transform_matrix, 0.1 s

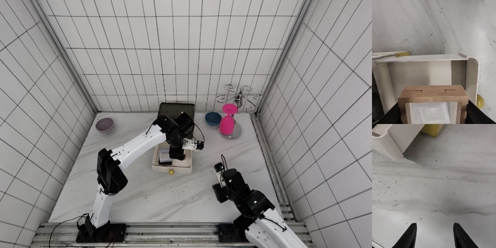R 171 -212 125, 56 26 -79, 43 -90 0, 50. L 313 -42 177, 12 -21 -97, -98 11 -15, 69. Camera -127 -62 902, 65 0 -76, 0 -100 0
right matrix: 0.707 0.432 0.560 0.171 0.342 -0.902 0.264 -0.212 0.619 0.004 -0.785 0.125; gripper: 0.050
left matrix: -0.140 -0.983 0.120 0.313 -0.972 0.113 -0.207 -0.042 0.190 -0.145 -0.971 0.177; gripper: 0.069

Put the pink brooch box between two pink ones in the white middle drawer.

right matrix: 0.707 0.432 0.560 0.171 0.342 -0.902 0.264 -0.212 0.619 0.005 -0.785 0.125
left matrix: -0.134 -0.982 0.136 0.314 -0.970 0.102 -0.221 -0.051 0.203 -0.162 -0.966 0.178; gripper: 0.058
